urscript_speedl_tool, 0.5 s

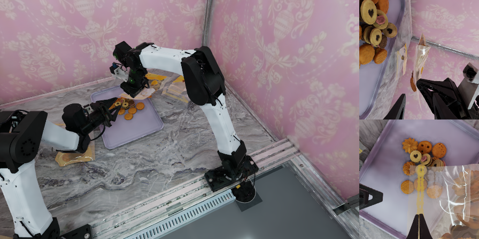R -204 579 603, -32 93 19, 52 1 85, 3. L -267 589 560, 54 10 84, -17 -96 23, 37. Camera 712, 0 78 63, 100 1 0

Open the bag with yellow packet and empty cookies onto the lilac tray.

speedl(in_tool([0.002, 0.000, -0.001, 0.00, 0.01, 0.00]), a=5) # right
rq_move(255) # right
speedl(in_tool([-0.002, 0.001, 0.000, 0.00, -0.01, 0.00]), a=5) # left
rq_move(159) # left
